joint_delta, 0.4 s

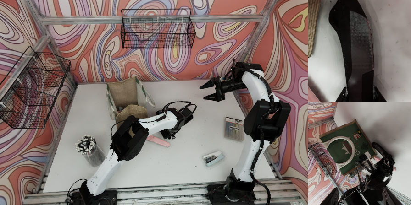R joints -9 117 112 -83 -58 23, 415 -232 234, 16 83 -53, -44 -42 -79, 60. L joints -54 137 109 -60 -20 -83, 318 -41 14, 30 17 -94, 50 -87 0, 34. Camera -110 46 827, 62 -3 -78, -5 -100 0

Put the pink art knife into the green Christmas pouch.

R537430374593534425499 L479475575401497509490
